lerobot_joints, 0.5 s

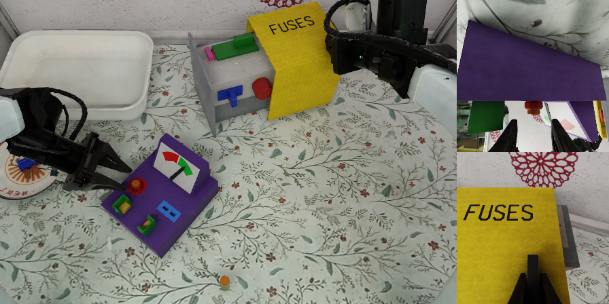R joints 5 111 91 -18 -11 -7, 546 -216 193, 76 27 -59, 33 -94 -1, 13. L joints 6 111 74 -69 48 -71, 305 208 89, -11 -75 -65, 99 -14 0, 33. Camera 15 5 708, 49 -1 -87, -1 -100 0
{"right_j1.pos": 5.0, "right_j2.pos": 111.1, "right_j3.pos": 90.5, "right_j4.pos": -18.3, "right_j5.pos": -11.3, "right_j6.pos": -6.7, "right_grip.pos": 13, "left_j1.pos": 5.9, "left_j2.pos": 110.6, "left_j3.pos": 74.1, "left_j4.pos": -68.5, "left_j5.pos": 47.5, "left_j6.pos": -71.3, "left_grip.pos": 35}

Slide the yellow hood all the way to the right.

{"right_j1.pos": 1.1, "right_j2.pos": 112.6, "right_j3.pos": 93.4, "right_j4.pos": -18.9, "right_j5.pos": -12.2, "right_j6.pos": -9.0, "right_grip.pos": 13, "left_j1.pos": 6.6, "left_j2.pos": 110.3, "left_j3.pos": 75.7, "left_j4.pos": -71.6, "left_j5.pos": 47.1, "left_j6.pos": -69.5, "left_grip.pos": 36}
